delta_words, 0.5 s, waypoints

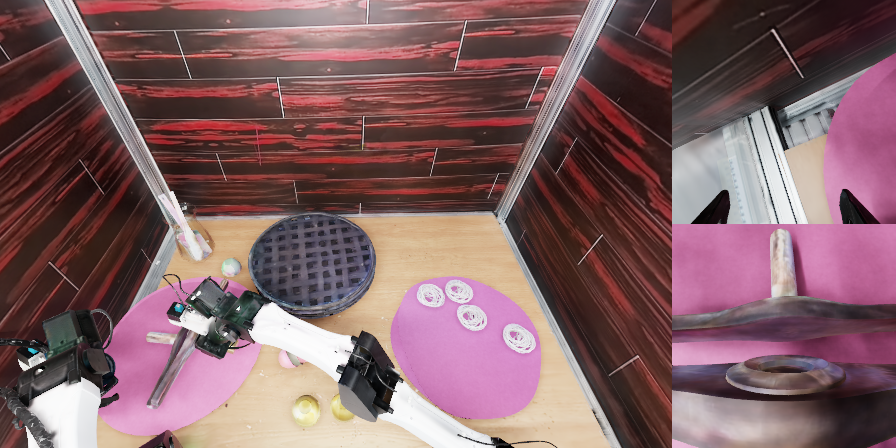R -322 721 334, -61 79 13, 22 1 97, 33. L -508 629 170, -67 74 -5, 33 36 87, 69. Camera 796, -2 71 70, 100 3 0

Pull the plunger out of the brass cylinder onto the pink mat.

R left 5 down 35 away 7 tipaway 1 cw 3 tipleft 1 close 33 L right 4 down 7 away 11 tipaway 2 cw 3 tipright 2 open 1
